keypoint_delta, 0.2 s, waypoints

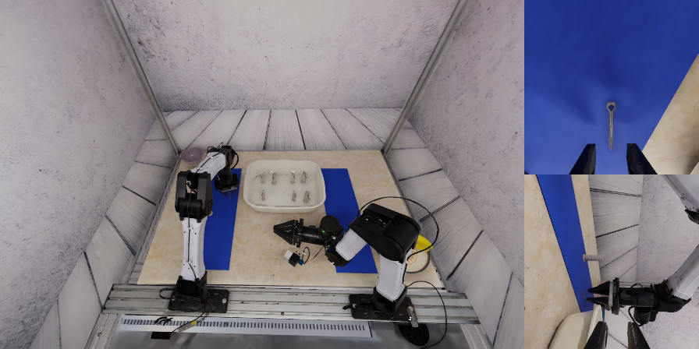R 28 735 371, -98 3 21, -2 -100 2, 14. L -184 828 608, 0 100 1, 97 0 25, 23. Camera 862, -3 76 65, 100 4 0

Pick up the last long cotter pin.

R501499500499506499499497499 L500500498496500496505499498
